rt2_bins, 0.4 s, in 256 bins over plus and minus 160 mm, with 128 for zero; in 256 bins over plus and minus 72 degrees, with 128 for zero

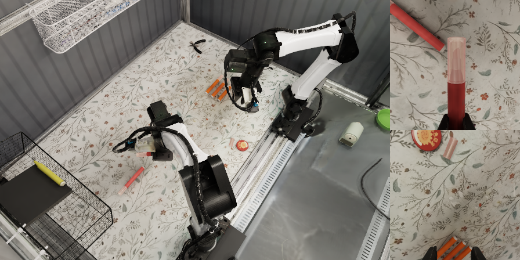R 170 -143 160, 13 19 -97, 70 68 22, 30. L 289 183 116, 34 3 -94, 62 -76 19, 14. Camera -95 497 998, 32 -44 -84, -81 -59 0

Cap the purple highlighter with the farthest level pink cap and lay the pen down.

0 120 118 129 123 133 127 172 142 172 96 140 137 192 255
